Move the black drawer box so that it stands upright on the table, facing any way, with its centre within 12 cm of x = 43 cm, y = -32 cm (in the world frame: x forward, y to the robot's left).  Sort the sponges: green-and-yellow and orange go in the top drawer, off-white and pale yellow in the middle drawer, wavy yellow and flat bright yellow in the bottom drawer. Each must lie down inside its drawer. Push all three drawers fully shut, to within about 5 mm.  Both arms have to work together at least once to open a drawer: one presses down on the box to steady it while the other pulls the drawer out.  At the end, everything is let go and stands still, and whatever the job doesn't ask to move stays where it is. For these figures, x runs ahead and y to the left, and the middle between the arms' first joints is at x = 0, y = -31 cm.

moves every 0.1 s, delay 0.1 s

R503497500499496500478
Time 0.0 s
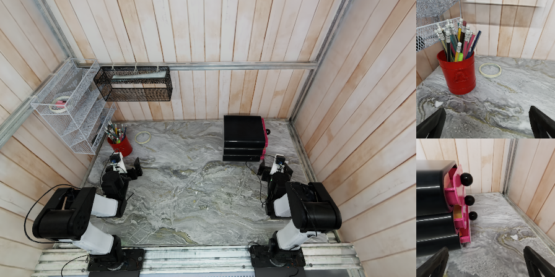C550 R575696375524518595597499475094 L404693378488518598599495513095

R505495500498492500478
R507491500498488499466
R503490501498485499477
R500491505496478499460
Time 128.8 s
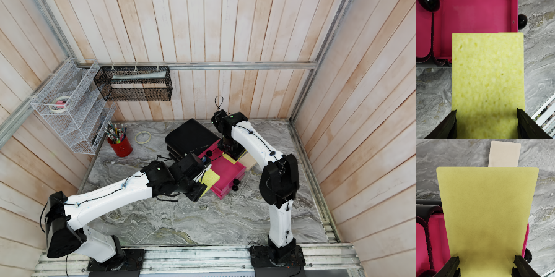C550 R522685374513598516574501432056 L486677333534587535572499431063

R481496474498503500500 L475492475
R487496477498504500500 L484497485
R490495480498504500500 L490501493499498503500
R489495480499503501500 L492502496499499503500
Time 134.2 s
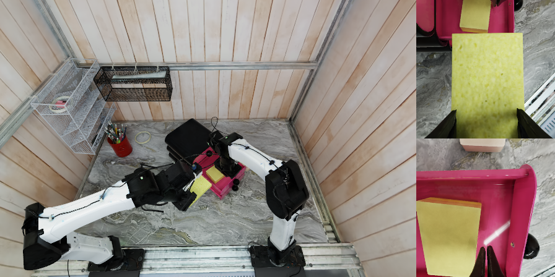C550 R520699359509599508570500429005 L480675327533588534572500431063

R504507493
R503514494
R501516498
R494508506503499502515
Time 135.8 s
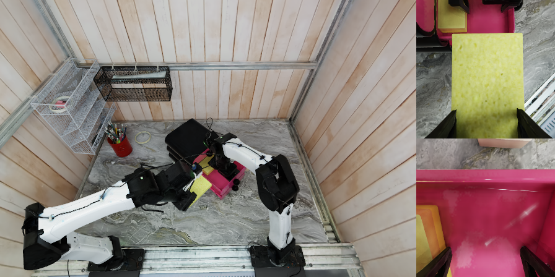C550 R516705364507599508571501430086 L480675327533588534572500431063

R499469497499500499488
R505451501499501499493
R513440503499502499500
R526456510498502498500
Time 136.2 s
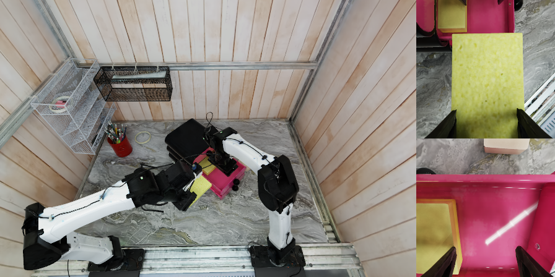C550 R514693367506599511571503430075 L480675327533588534572500431063

R536477515496502497500
R542496519495501496500
R531502514495499497500
R526500518497498498500
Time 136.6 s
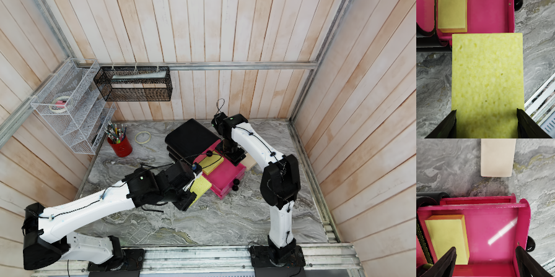C550 R525688373508599508567501426075 L480675327533588534572500431063

R526495523
R529495529
R526496521
R527502518499498500504
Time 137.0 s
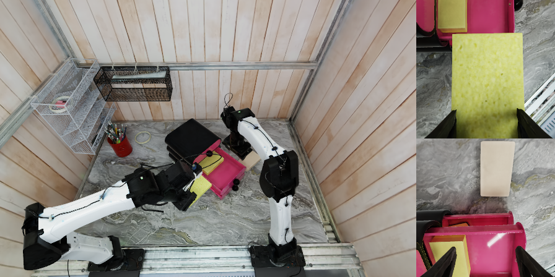C550 R533688382508599508567501426075 L480675327533588534572500431063

R528506517
R529509521499498500500
R524507519
R521508516501499501510
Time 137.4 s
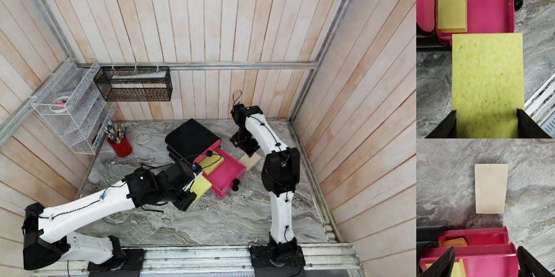C550 R542692387509599505566498425078 L480675327533588534572500431063

R516508512502498501510
R515509511502498501505
R512512509
R512512507
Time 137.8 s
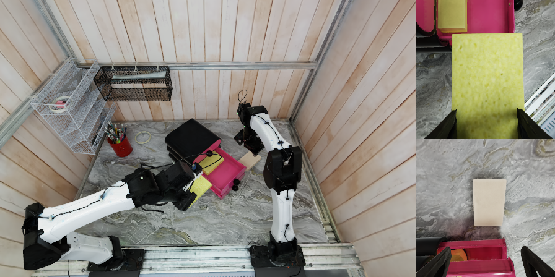C550 R547694390509599507567499426087 L480675327533588534572500431063

R510510506
R509509505
R508508505
R509509504
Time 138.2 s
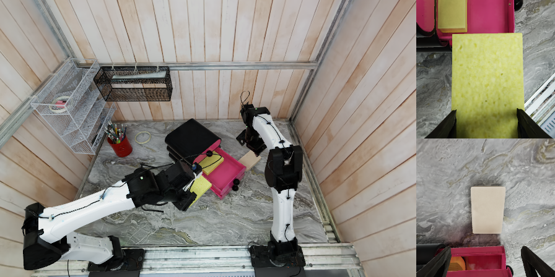C550 R549696391509599507567499426087 L480675327533588534572500431063

R509509504
R507507503
R504505503
R503503501
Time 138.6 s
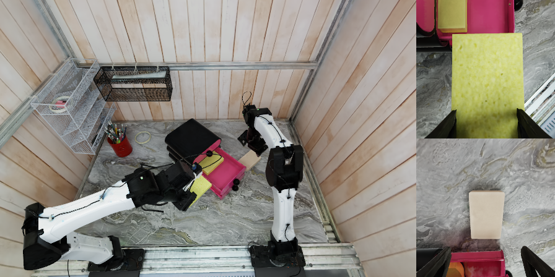C550 R551698392509599507567500426087 L480675327533588534572500431063

R502503501
R502503500
R502503500
R502502500
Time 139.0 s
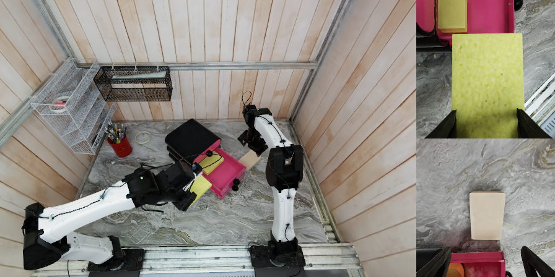C550 R551698392508599507568500426087 L480675327533588534572500431063

R502501500
hold
hold
hold
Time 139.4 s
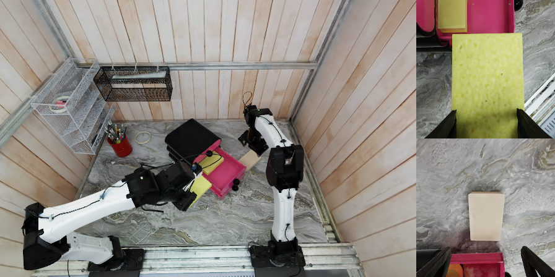C550 R552699392508599507568500427087 L480675327533588534572500431063

hold
R500515500499502501500
R499530500498503502500
R500531500498503502500
R499534503499502502500
R499534506502502502500
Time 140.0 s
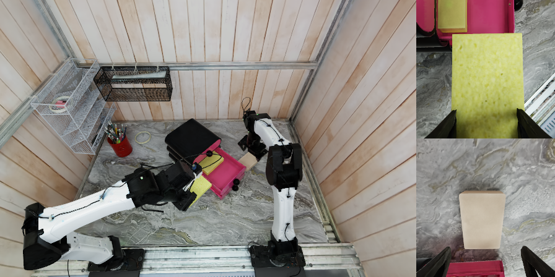C550 R552709391507600502567497426087 L480675327533588534572500431063

R498533507503502502500
R499532507503502501500
R499527509504502501500
R499523508504502501500
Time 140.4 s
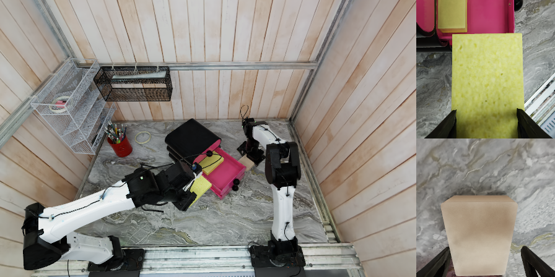C550 R552720390506600502567497426087 L480675327533588534572500431063

R499514507503502501500
R499506507503502500500
R500500506
R500500504
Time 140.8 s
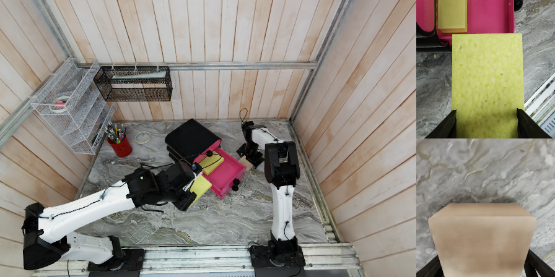C550 R552723392505600504567499426087 L480675327533588534572500431063

R500500502501502500466
R500500501500502500466
R500500500500501500483
hold
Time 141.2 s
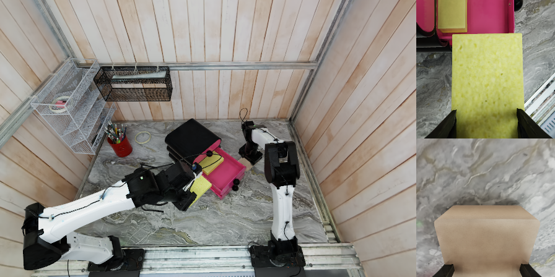C550 R552723392505600504567500425058 L480675327533588534572500431063

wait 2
R500500500500500500506
R500500500
R500478500
R500457500
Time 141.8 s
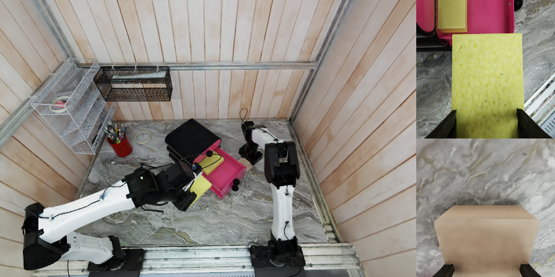C550 R552723392505600504566499425058 L480675327533588534572500431063

R500437501500499500500
R500424501501498500500
R498420493
R497420485499497499500
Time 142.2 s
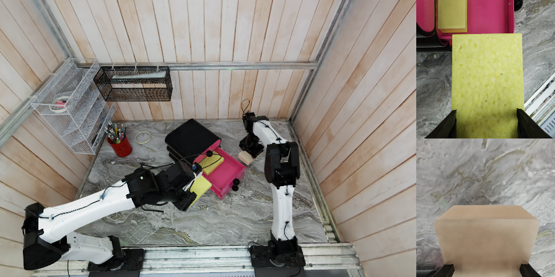C550 R551707396505600506566501425058 L480675327533588534572500431063

R488434473498496499500
R480446465498496499500
R472458459498496499500
R467469460499497499500
